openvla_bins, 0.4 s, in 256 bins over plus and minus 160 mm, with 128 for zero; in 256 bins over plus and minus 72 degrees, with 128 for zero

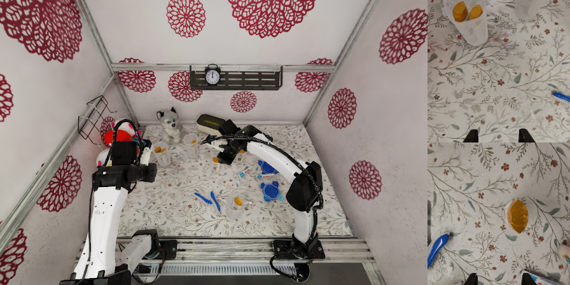R 41 76 833, -32 42 85, 50 -68 53, 31. L -252 111 711, 7 9 99, 99 11 -8, 31. Camera 879, 0 -64 -77

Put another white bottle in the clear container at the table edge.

130 119 141 128 129 130 85 128 128 128 128 128 128 84
